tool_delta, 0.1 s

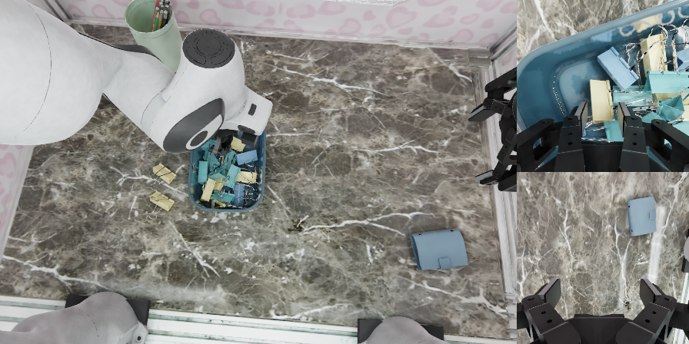R 316 442 163, -1 100 1, -6 1 -100, 85. L -64 703 280, 0 100 0, -34 0 -94, 34. Camera 754, 0 96 28, 100 0 0

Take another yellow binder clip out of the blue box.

L500500500500500500466
